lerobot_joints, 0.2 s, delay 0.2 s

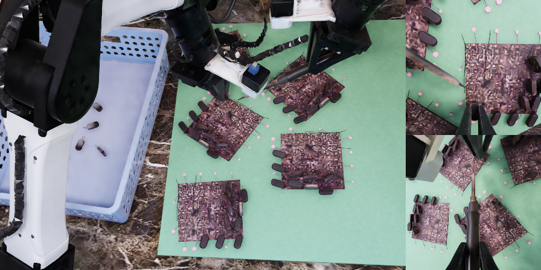R joints 22 131 112 -74 -30 -70, 366 -64 89, -25 45 -86, 97 9 -24, 15. L joints -27 126 94 -61 14 98, 348 90 36, -14 -21 -97, -84 55 1, 9. Camera -121 -3 736, 48 14 -87, 7 -99 -12
{"right_j1.pos": 21.5, "right_j2.pos": 130.8, "right_j3.pos": 111.5, "right_j4.pos": -74.2, "right_j5.pos": -30.3, "right_j6.pos": -70.4, "right_grip.pos": 15, "left_j1.pos": -26.7, "left_j2.pos": 126.0, "left_j3.pos": 94.3, "left_j4.pos": -60.6, "left_j5.pos": 14.1, "left_j6.pos": 97.9, "left_grip.pos": 10}

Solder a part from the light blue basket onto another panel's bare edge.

{"right_j1.pos": 21.8, "right_j2.pos": 130.9, "right_j3.pos": 110.9, "right_j4.pos": -73.3, "right_j5.pos": -30.1, "right_j6.pos": -69.9, "right_grip.pos": 0, "left_j1.pos": -26.9, "left_j2.pos": 126.5, "left_j3.pos": 92.7, "left_j4.pos": -57.8, "left_j5.pos": 14.3, "left_j6.pos": 97.8, "left_grip.pos": 6}
